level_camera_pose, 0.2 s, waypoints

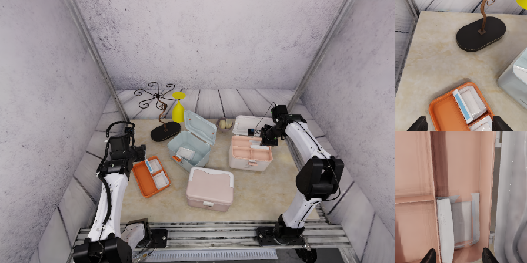R 352 711 545, -15 94 31, 13 -29 95, 46. L -280 655 446, -6 65 75, 100 0 8, 60. Camera 900, 1 76 65, 100 -1 0
R588678386485594531513471595046 L430664361494565575600500508060

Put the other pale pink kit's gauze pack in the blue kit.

R589678385483595528511474596047 L430664361494565575600500509060
